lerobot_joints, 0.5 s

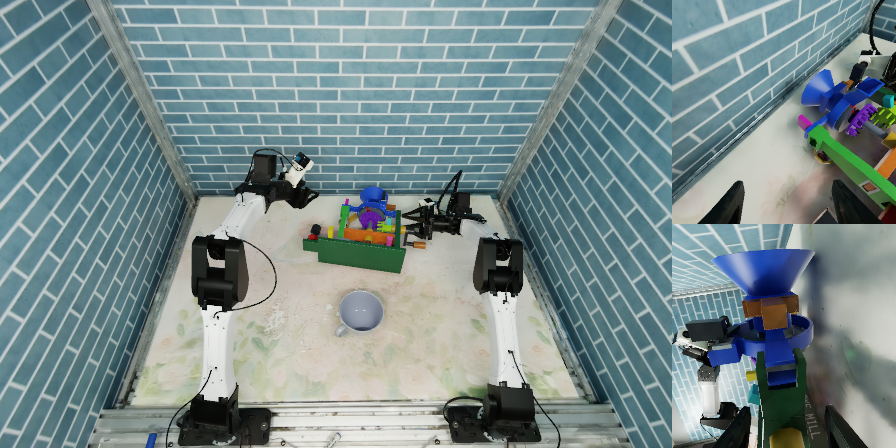R joints -4 160 128 -21 -80 43, 580 -181 57, 18 97 -14, -13 -12 -99, 51. L joints -7 134 118 -23 35 24, 604 132 186, 57 -65 -51, -75 -66 1, 63. Camera -126 62 903, 64 -1 -77, -1 -100 1
{"right_j1.pos": -4.3, "right_j2.pos": 160.2, "right_j3.pos": 128.0, "right_j4.pos": -21.3, "right_j5.pos": -79.6, "right_j6.pos": 42.6, "right_grip.pos": 54, "left_j1.pos": -7.1, "left_j2.pos": 133.6, "left_j3.pos": 118.4, "left_j4.pos": -22.9, "left_j5.pos": 34.9, "left_j6.pos": 23.8, "left_grip.pos": 66}

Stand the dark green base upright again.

{"right_j1.pos": -1.8, "right_j2.pos": 160.0, "right_j3.pos": 127.3, "right_j4.pos": -14.6, "right_j5.pos": -76.9, "right_j6.pos": 47.8, "right_grip.pos": 54, "left_j1.pos": -7.1, "left_j2.pos": 133.6, "left_j3.pos": 118.4, "left_j4.pos": -22.9, "left_j5.pos": 34.9, "left_j6.pos": 23.8, "left_grip.pos": 66}
